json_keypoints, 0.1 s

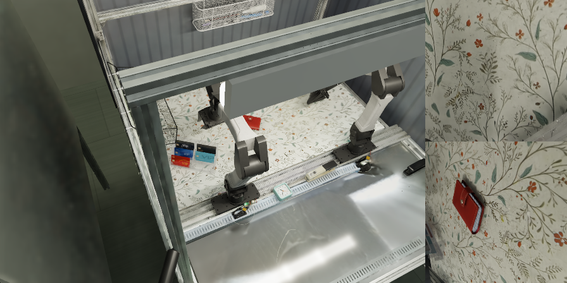R 261 -207 120, 22 78 -59, -14 -58 -80, 0. L 285 335 196, 45 3 -89, -89 -6 -45, 29. Camera -483 624 1173, 55 -24 -80, -40 -91 0
{"right": {"points": [235.2, -300.5, 190.8, 262.7, -201.7, 127.6, 259.8, -213.2, 111.6]}, "left": {"points": [230.9, 331.3, 302.8, 262.9, 333.5, 184.5, 306.7, 336.5, 206.7]}}

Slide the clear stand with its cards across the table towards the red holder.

{"right": {"points": [231.0, -300.8, 185.2, 256.8, -200.6, 123.6, 253.4, -211.8, 107.3]}, "left": {"points": [223.5, 329.9, 291.2, 247.2, 347.8, 173.0, 287.1, 339.1, 187.6]}}
